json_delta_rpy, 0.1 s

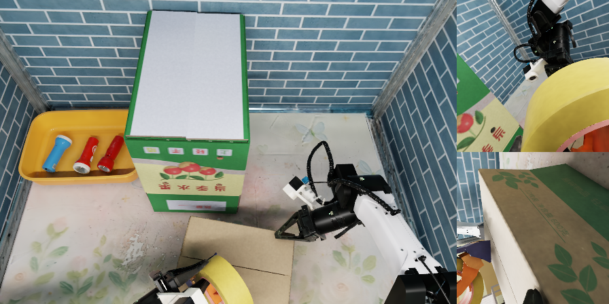R 243 -151 194, -14 85 -51, 12 -49 -86, 0. L 139 17 304, 58 -81 -6, -74 -49 -46, 24. Camera -5 5 963, 52 -5 -85, -2 -100 4

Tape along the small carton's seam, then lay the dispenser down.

{"left": {"position": {"x": 6.6, "y": 6.0, "z": 1.8}, "rotation": {"roll": 0.3, "pitch": -0.2, "yaw": 4.6}, "grip": 0.00}}
